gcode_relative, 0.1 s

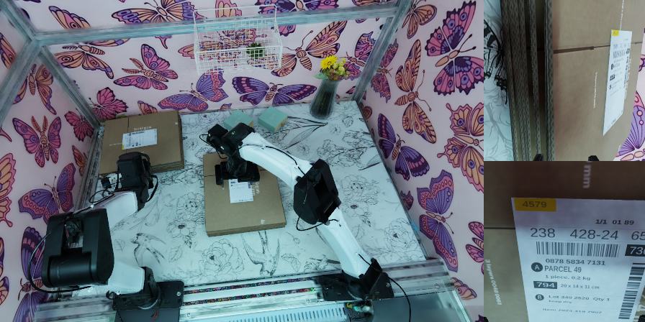R 326 35 87, -3 5 -100, 8 -100 -5, 94. L 400 370 93, 75 28 -60, 60 9 79, 29. Camera -82 12 876, 53 0 -85, -4 -100 -3

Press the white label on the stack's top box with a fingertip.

T1 G91 G1 X-0.2 Y-0.2 Z0.6 A0.0 B0.0 C0.0 S94.8
T2 G91 G1 X0.0 Y0.0 Z0.0 A0.0 B0.0 C0.0 S29.9
